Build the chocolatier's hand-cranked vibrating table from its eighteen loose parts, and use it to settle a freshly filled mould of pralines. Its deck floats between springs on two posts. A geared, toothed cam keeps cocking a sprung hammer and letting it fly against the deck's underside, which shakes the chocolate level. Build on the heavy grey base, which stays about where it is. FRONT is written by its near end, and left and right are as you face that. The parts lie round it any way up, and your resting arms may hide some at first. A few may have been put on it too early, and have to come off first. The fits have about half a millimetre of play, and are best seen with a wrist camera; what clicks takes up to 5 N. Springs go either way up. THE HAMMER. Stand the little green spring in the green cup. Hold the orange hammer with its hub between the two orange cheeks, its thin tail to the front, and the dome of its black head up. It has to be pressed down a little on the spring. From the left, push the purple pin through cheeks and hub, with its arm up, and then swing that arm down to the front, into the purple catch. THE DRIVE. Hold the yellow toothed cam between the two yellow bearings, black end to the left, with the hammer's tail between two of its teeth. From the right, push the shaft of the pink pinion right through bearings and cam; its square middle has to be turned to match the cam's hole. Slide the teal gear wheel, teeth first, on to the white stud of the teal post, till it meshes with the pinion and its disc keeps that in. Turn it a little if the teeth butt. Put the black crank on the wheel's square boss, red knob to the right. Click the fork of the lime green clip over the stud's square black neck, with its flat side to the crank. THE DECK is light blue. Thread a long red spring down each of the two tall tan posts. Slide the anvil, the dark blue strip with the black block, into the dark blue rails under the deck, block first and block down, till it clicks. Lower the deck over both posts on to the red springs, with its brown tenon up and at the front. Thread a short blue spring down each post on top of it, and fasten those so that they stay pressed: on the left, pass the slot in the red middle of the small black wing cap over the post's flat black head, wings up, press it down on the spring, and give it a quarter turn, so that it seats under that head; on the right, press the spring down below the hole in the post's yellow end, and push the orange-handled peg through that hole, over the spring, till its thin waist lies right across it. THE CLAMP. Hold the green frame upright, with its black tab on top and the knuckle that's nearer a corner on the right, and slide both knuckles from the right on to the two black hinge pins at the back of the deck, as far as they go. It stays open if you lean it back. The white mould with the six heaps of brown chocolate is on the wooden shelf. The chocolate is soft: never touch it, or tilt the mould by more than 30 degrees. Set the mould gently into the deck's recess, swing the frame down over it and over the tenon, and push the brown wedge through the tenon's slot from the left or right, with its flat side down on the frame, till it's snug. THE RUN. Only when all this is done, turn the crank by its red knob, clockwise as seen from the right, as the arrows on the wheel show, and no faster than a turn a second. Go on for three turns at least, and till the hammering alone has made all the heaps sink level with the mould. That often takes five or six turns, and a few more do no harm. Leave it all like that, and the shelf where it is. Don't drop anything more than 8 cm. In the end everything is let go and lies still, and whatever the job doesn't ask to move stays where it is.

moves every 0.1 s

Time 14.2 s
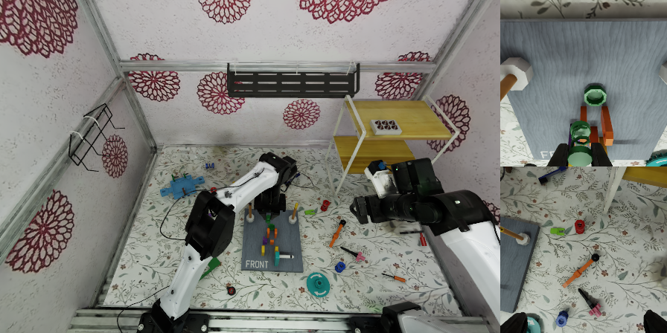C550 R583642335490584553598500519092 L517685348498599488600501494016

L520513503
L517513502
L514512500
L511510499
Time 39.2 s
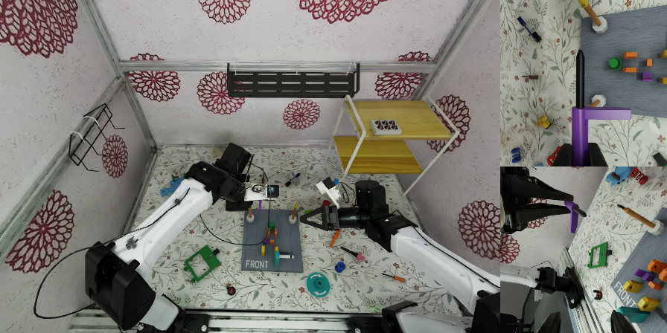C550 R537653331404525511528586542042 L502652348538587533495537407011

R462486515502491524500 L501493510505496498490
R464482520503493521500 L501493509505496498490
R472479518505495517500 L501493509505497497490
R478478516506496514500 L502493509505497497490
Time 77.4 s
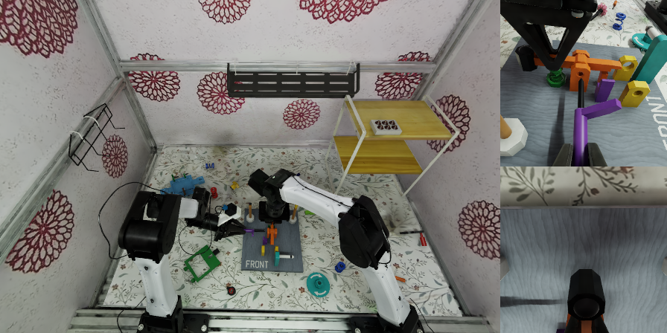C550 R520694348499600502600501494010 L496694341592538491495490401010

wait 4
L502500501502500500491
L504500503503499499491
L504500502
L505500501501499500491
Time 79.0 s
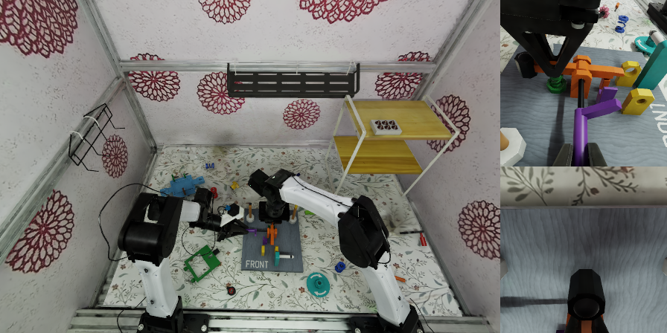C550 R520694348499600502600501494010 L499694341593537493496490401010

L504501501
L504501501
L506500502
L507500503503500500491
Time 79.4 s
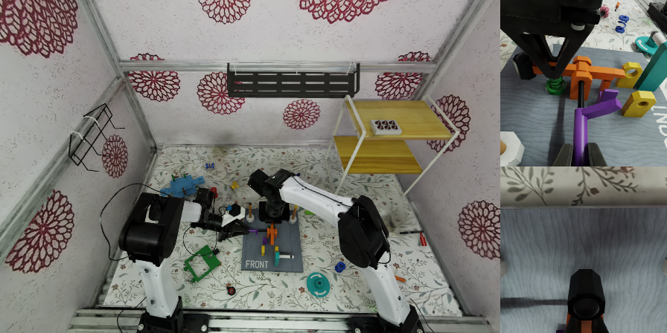C550 R520694348499600502600501494010 L499694341592537493496490401010

L509499503503500500491
L509499503503500500491
L509499503
L509499503
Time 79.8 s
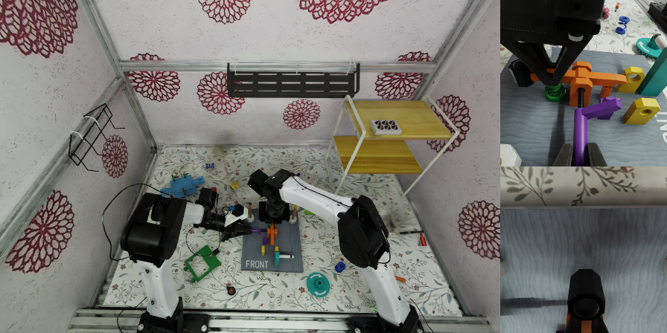C550 R520694348499600502600501494010 L502694341592537492496491401010

L510499503
L509499503
L509499503
L509499503
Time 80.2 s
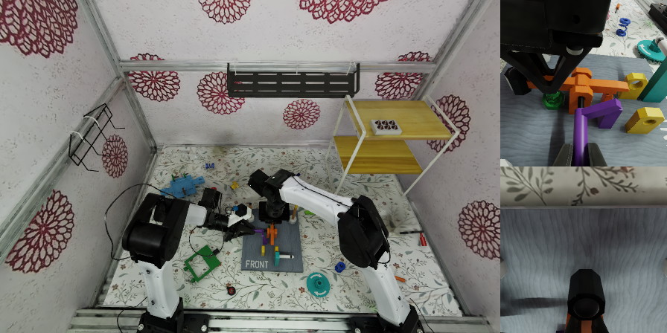C550 R520694348499600502600501494010 L505694340592537492496491401010

L509499503
L509499503
L510499502
L509499502
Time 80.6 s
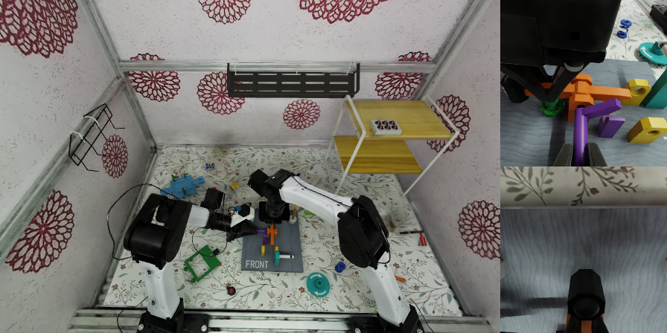C550 R520694348499600502600501494010 L507694340592537492496491401010

L509500501501500500491
L509500499499500500491
L508500499
L508500499
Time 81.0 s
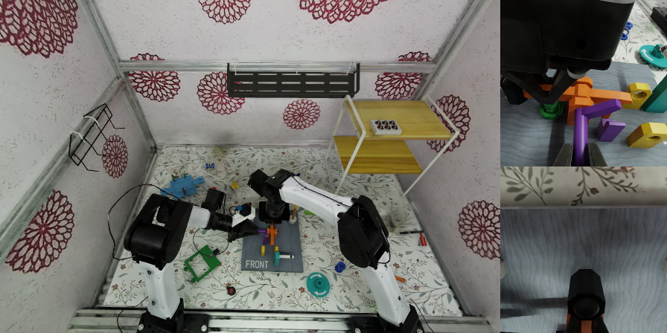C550 R520694348499600502600501494010 L508694340592537493497488401010

L508500500
L508500500
L508500500503501500491
L508500500503502500491
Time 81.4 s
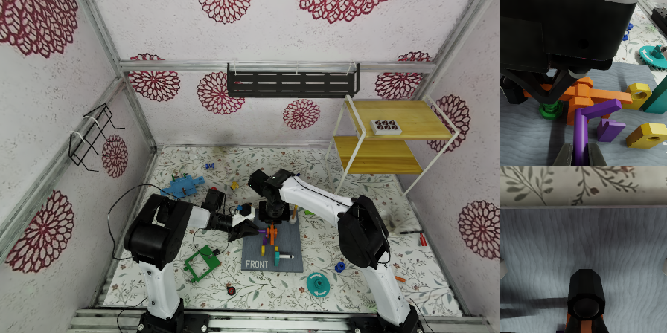C550 R520694348499600502600501494010 L508694340592537493497487401010

L508500500503502500491
L508500500503502500491
L508500500503502500491
R500500500500499500514 L508500500503502500491
R500500500500499500509 L508500500503502500491
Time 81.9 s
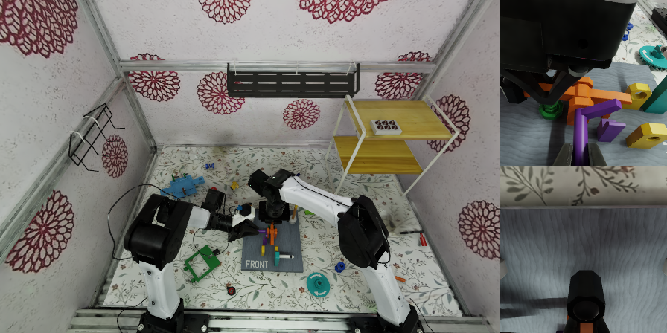C550 R520694348499600502600501494016 L508694340592537493497487401010

R500500500500500500507 L508500500503502500491
L508500500503502500491
L508500500503502500491
L508500500503502500491
L508500500503502500491
L508500500503502500491
L508500500503502500491
L508499500503502500491
L508500500503502500491
L508500500503502500491
L508500500503502500491
L508500500503502500491
L508500500503502500491
R501493499 L508500500503502500491
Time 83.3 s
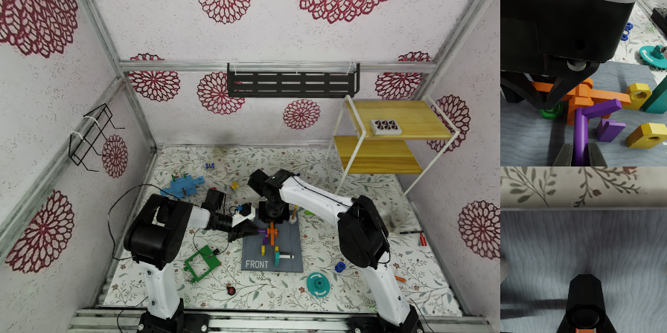C550 R520694348499600502600502494019 L508694340592537493497487401010

R501487499 L508500500503502500491
R500476499 L508500501504501500491
R498465501 L509499503505501500491
R497469502 L509499503505501500491
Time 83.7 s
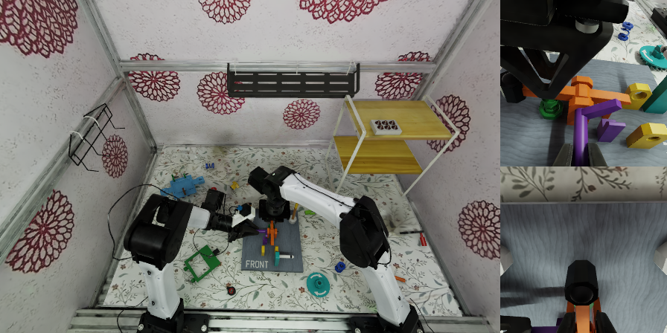C550 R520691348500600501600500494019 L508694340592537493497488401010

R498470500 L508499505511501500491
R500472498 L507498506515501500491
R499470500 L507498507518501500491
R499472501 L505497507523501500491
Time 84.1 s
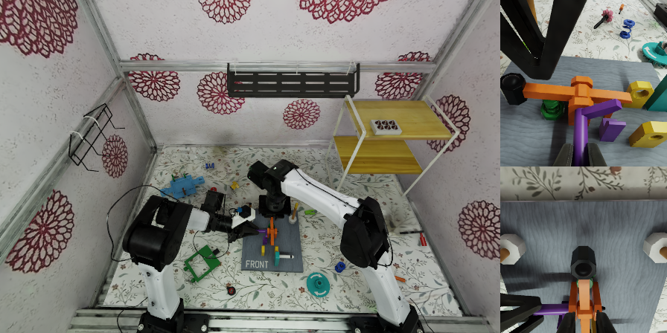C550 R520684348500600501600500494019 L508694340593537495498493400010

R500476500 L504497508526500499491
R500482499 L504497508524500500491
R500487500 L504496508525500499491
R499491500 L504496507527500500491
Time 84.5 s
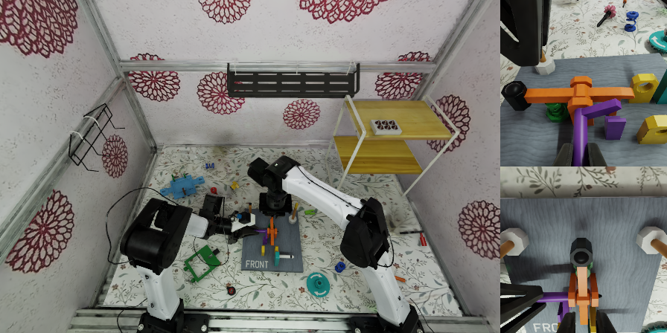C550 R521680347500600500600500494019 L508694340593537502497513401010

R498491502 L504495507530500499491
R497491503502499502500 L503495507531500499491
R497491503503499502500 L503495507532500499491
R497493503 L503494507532500499491
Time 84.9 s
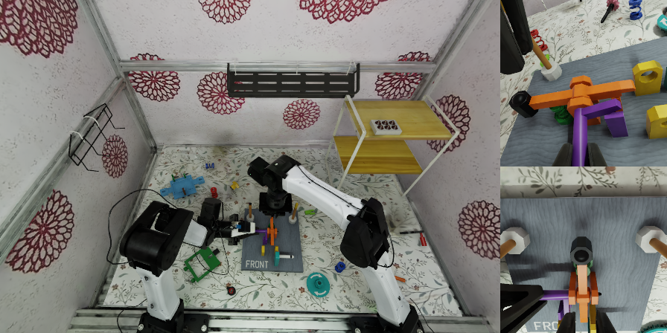C550 R521679347500600500600500494019 L508694340593534511498537407010

R498495502 L503494507532500499491
R499495502 L503494507532500499491
R499495502 L503494506532500498491
R499495502 L503493506532500498491
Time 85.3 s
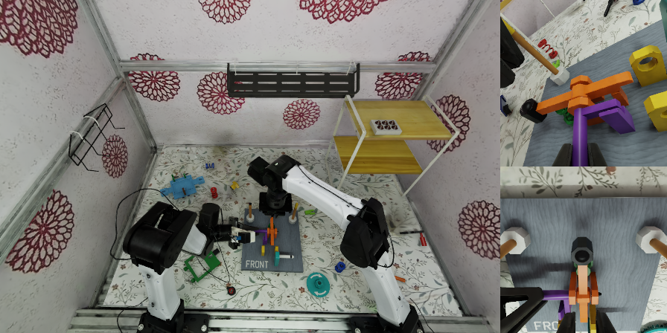C550 R520679347500600501600500495019 L508694340593530519498559419010

R499496502 L502496504526501498491
R499496502 L502498502519501499491
R499496502 L502500501513501499491
R499496501 L502500500510501500491
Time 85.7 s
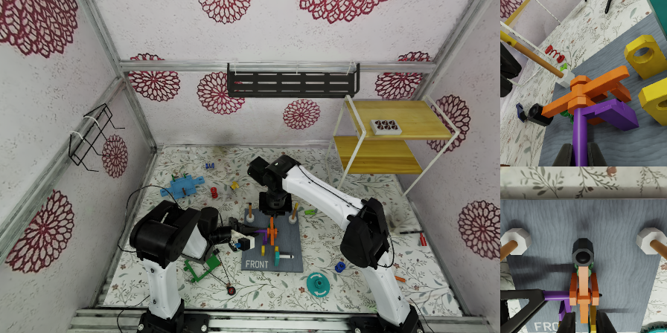C550 R520679348500600501600501495019 L508694340594527523498570428010

R500496501 L502500501507501499491
R500496501 L502500500506500499491
R500498500 L502500500505500499491
L502500500504500499491
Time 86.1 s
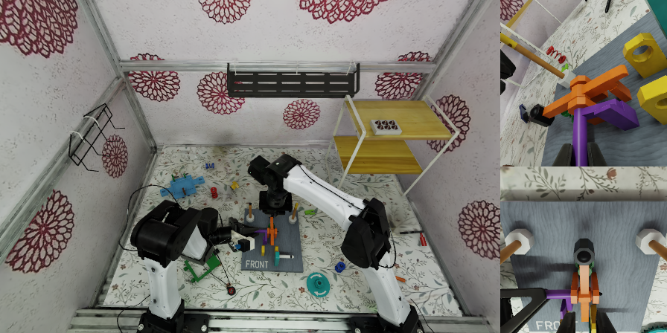C550 R520678348499600502600501495019 L508694340594526524498572430010

L502500501504501499491
L502500501503501500491
L502500501
L502500501
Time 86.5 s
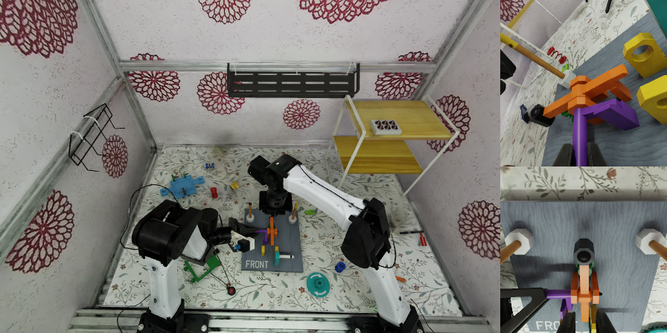C550 R520678348499600502600501495019 L508694340594525524498572431010

L502500501
L500499500501500500514
L498498500500500500510
L498499500500500500508
L497499500
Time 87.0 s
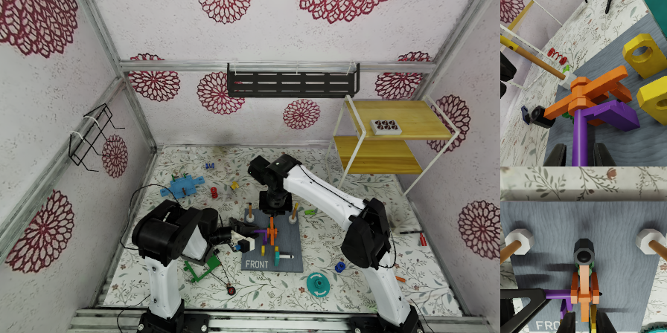C550 R520678348499600502600501495019 L508694340594525523498573431020

L498499500
L498500499
L498500499
L498500500
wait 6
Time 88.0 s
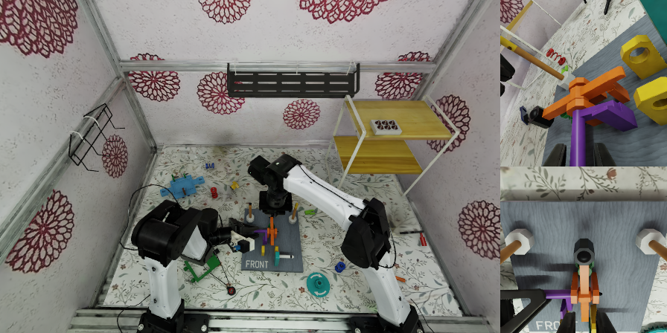C550 R520678348499600502600501495019 L508694340594525523497572431020

hold
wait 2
L494500496498501500500
L488501492497501500500
L480500493495499502500
